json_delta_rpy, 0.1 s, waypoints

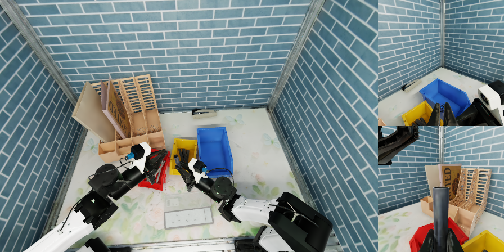R 266 -6 228, 61 78 14, 79 -62 -3, 13. L 258 41 342, 63 -77 1, -77 -63 0, 3. Camera -61 -36 888, 62 -2 -79, -6 -100 -2

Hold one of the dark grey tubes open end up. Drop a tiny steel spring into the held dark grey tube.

{"right": {"position": {"x": -7.9, "y": 4.4, "z": 27.1}, "rotation": {"roll": 3.6, "pitch": -4.7, "yaw": 2.2}, "grip": 0.00}, "left": {"position": {"x": -1.0, "y": 0.5, "z": -0.3}, "rotation": {"roll": -0.4, "pitch": -0.2, "yaw": -0.2}, "grip": 0.01}}
